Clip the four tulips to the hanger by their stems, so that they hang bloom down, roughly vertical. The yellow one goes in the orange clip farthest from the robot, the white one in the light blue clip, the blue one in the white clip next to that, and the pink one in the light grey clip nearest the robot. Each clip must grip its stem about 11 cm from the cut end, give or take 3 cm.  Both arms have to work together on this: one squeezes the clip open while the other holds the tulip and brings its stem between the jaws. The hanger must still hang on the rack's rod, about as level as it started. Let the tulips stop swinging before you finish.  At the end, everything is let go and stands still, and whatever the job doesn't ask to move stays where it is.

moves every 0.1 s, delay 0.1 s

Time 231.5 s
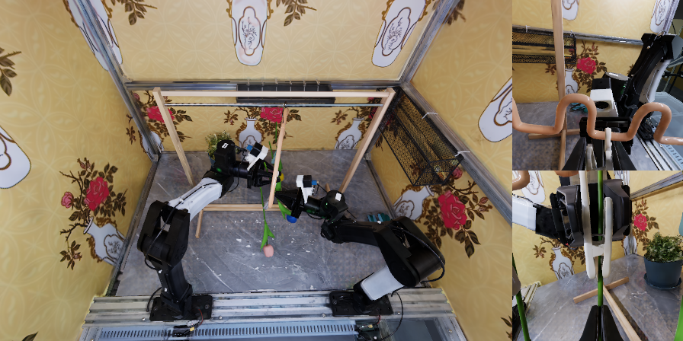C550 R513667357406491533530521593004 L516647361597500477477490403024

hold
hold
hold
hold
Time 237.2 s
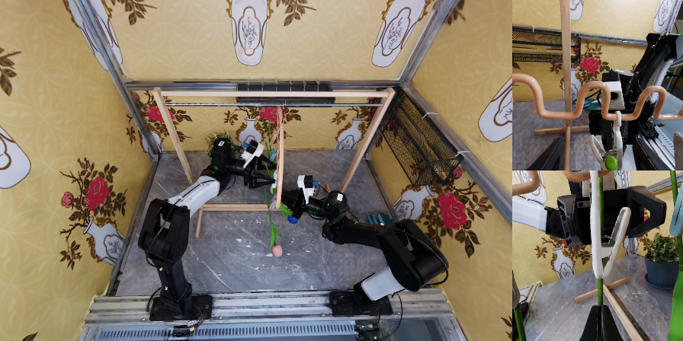C550 R514666356406491532530521593004 L510646365598500482482491402064

L479504501498495501500
L483504500498496501500
L484502499498496501500
L485503497498497501500
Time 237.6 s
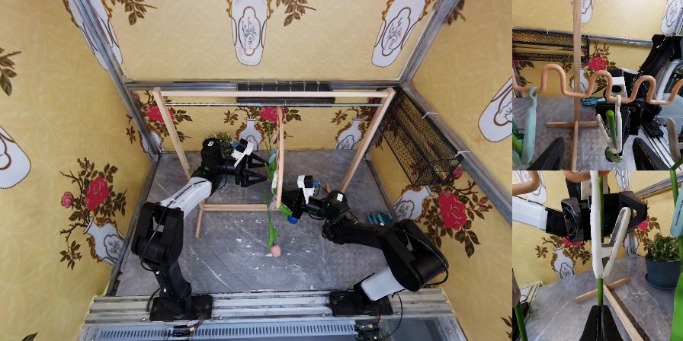C550 R514666356406491532530521593004 L505646367599500487487491401064

L487504497498497501500
L488505497497497501500
L488505498497497501500
L488505498497497501500
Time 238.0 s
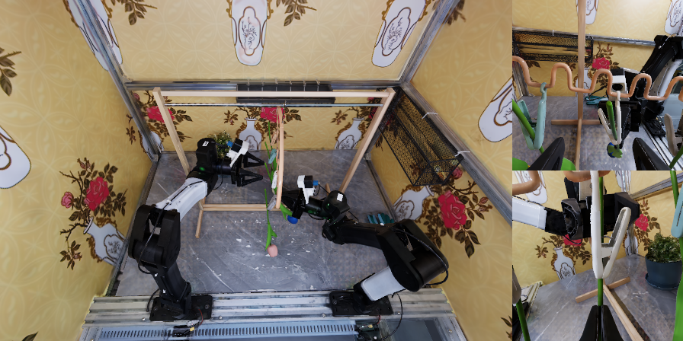C550 R514666356406491532530521593004 L502646367599500490490491401064

L491504497498498500500
L493504496
L496504495
L496502495
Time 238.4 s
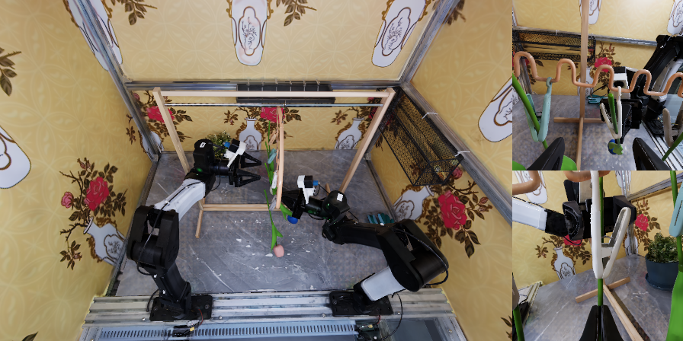C550 R514666356406491532530521593004 L500647368600500492492491401064

L496502496
L496503496
L497502497
L498501497
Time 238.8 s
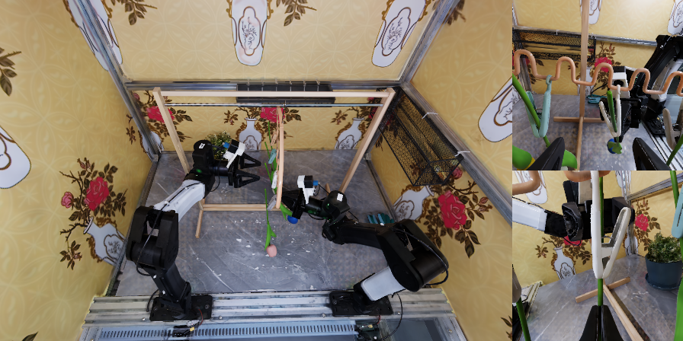C550 R514666356406491532530521593004 L500647367600500492492491401064

L499500498
hold
hold
hold
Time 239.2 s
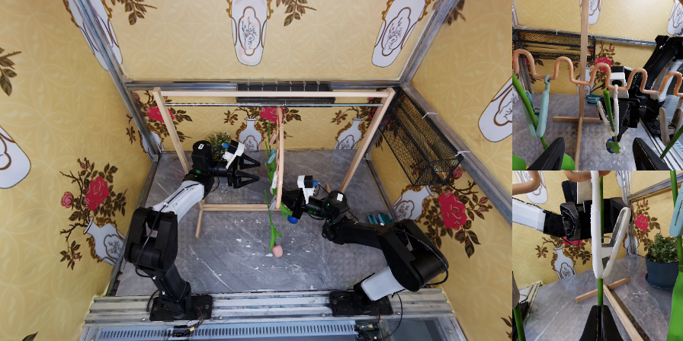C550 R514666356406491532530521593004 L499647367600500492492490401064

hold
hold
hold
hold
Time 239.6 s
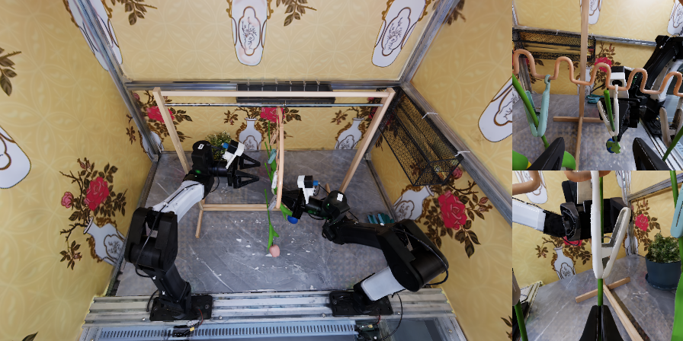C550 R514666356406491532530521593004 L499647367600500492492490401064

hold
hold
hold
hold
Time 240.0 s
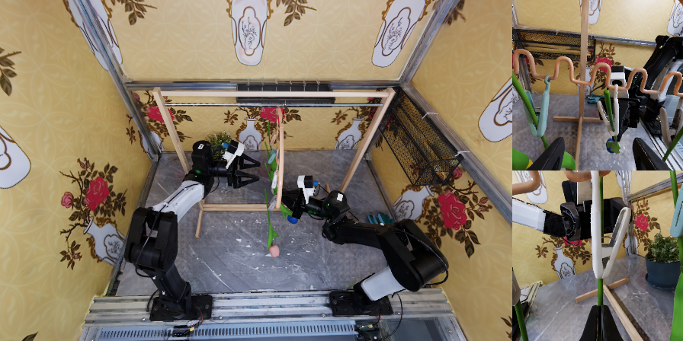C550 R514666356406491532530521593004 L499647367600500492492490401064

hold
hold
hold
hold
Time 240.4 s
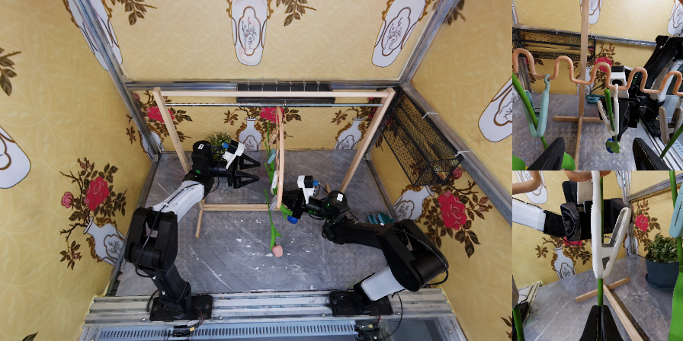C550 R514666356406491532530520593004 L499647367600500492492490401064

hold
hold
hold
hold
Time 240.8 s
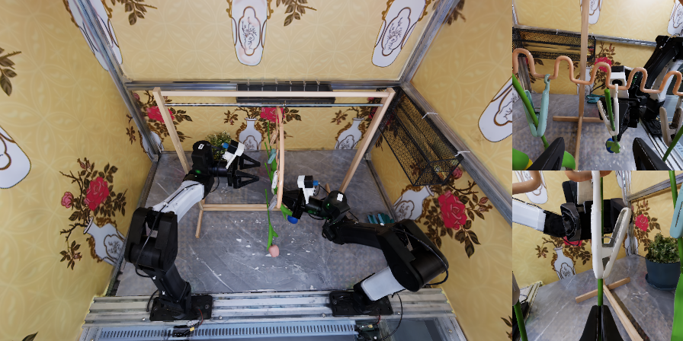C550 R514666356406491532530520593004 L499647367600500492492490401064

hold
hold
hold
hold
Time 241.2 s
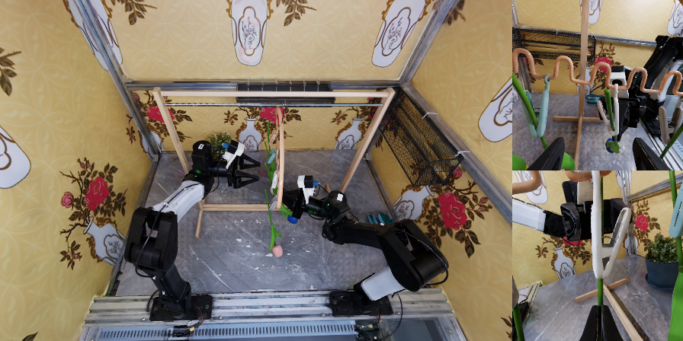C550 R514666356406491532530520593004 L499647367600500492492490401064

hold
hold
hold
hold
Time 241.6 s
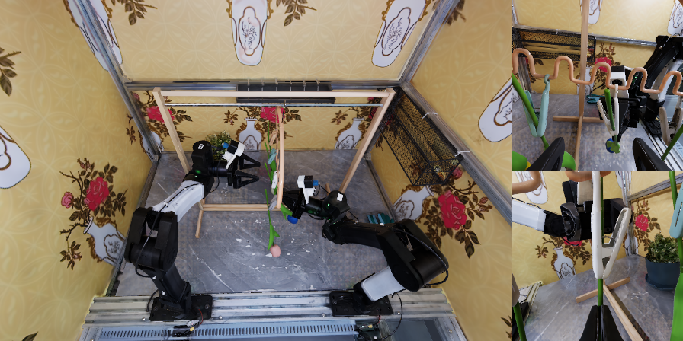C550 R514666356406491532530520593004 L499647367600500492492490401064

hold
hold
hold
hold
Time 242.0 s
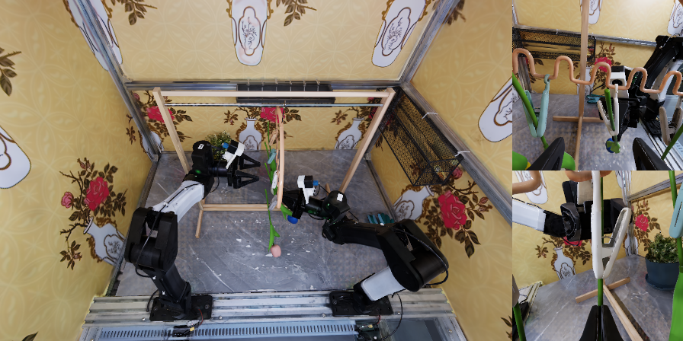C550 R514666356406491532530520593004 L499647367600500492492490401064

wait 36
R500500500500500500527
R500500500500500500527
R499500500500499500519
hold
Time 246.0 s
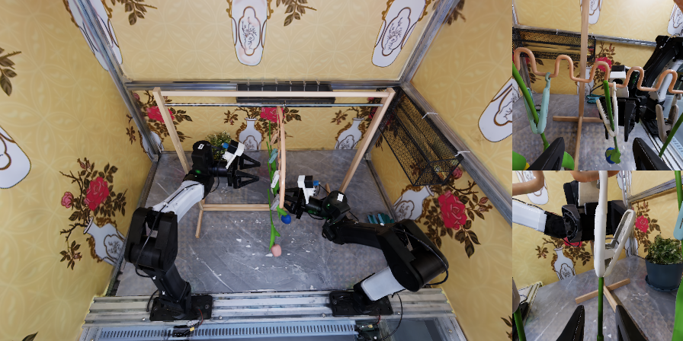C550 R514665355406490532530520593029 L499647367600500492492490401065

R499502501
R499502500
R499502500
R499502500
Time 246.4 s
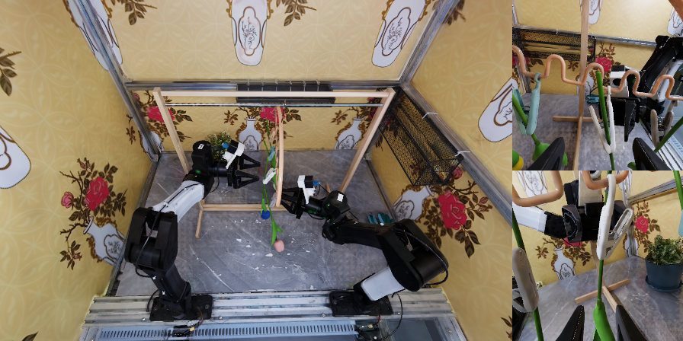C550 R514665355406490532530520593029 L499647367600500492492490401065

hold
hold
hold
hold
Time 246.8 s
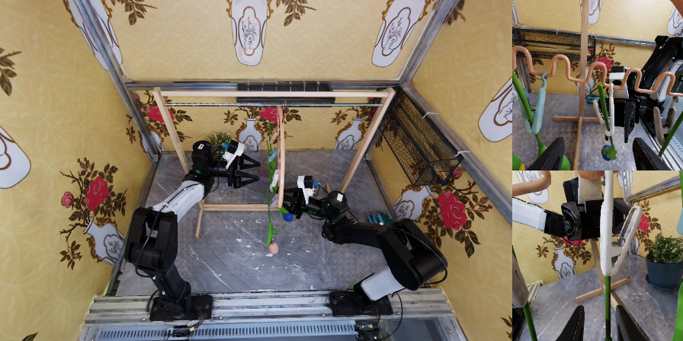C550 R514666355406491531529520594029 L499647367600500492492490401065

hold
hold
hold
hold
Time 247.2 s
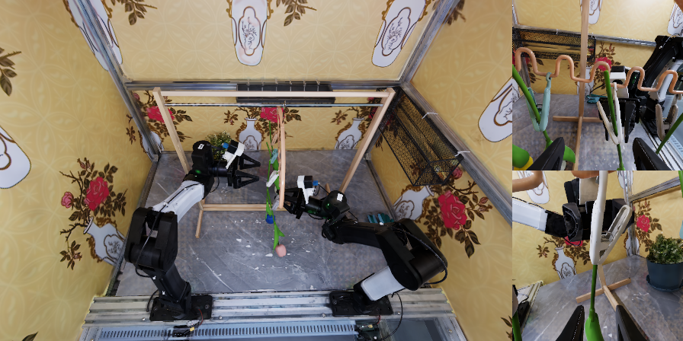C550 R514665355405490531529520594029 L499647367600500492492490401065

R508501498 L497500486
R516502495 L494500471
R522502493 L492497462
R529503489 L494491473
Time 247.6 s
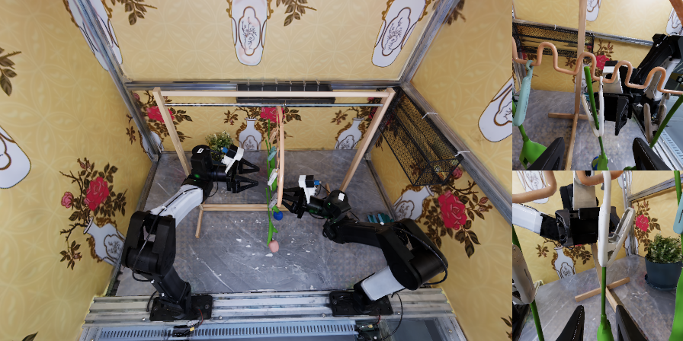C550 R516666356406491532530520593029 L498649362600500492492487401065

R531500488 L497491488503500500500
R528498488 L500497498
R523498489
R518498488
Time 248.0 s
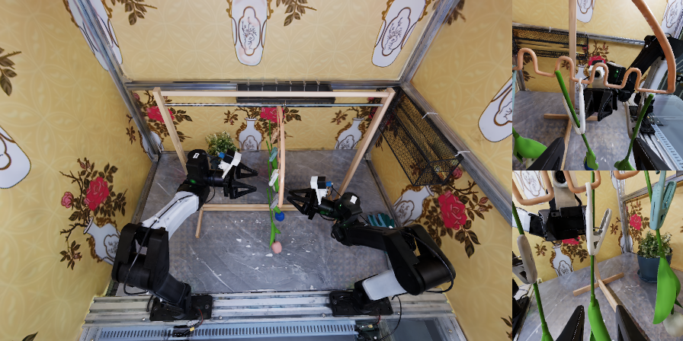C550 R525667356406491533531521593029 L497647357600500492492488401065

R516499490 L500497501
R514500490 L500497501
R512500491 L500496501
R511500491 L500496501
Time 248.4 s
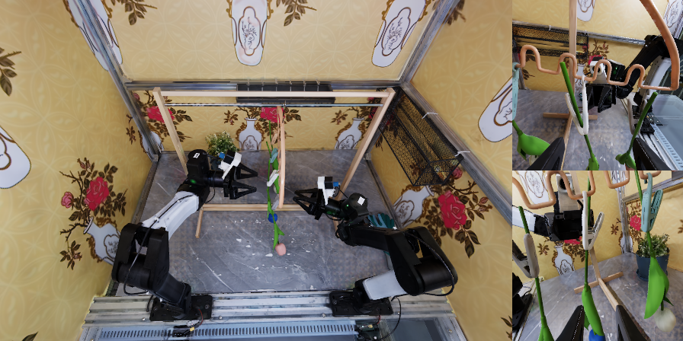C550 R530666355406491532530520593029 L497648357600501492492488401065

R511500492 L500496501
R511500492 L500496501
R509500492 L500498501
R506501492
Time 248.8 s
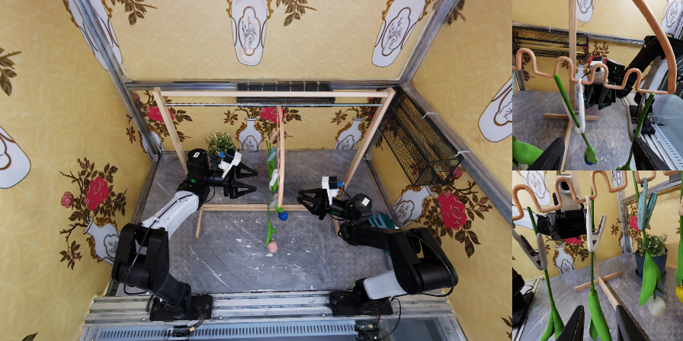C550 R533666355406490532529520594029 L497647357600500492492489401065

R503501492
R502501493
R502501494
R502501494
